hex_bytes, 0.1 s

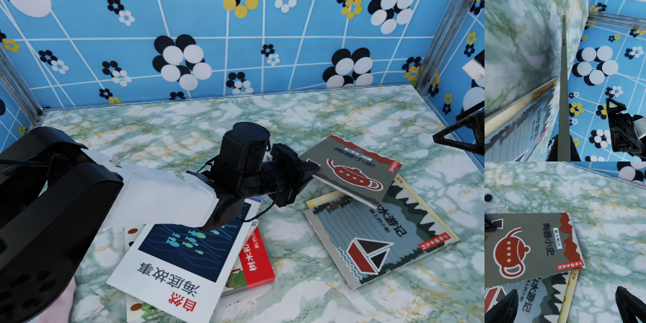R 357 358 376, -54 69 49, 76 14 64, 93. L 123 447 361, 84 34 42, 22 -93 31, 7. Camera 542, -2 76 65, 100 3 0

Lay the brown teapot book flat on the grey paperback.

7737A77B27E77C08D600073880C82D82170E835FFF
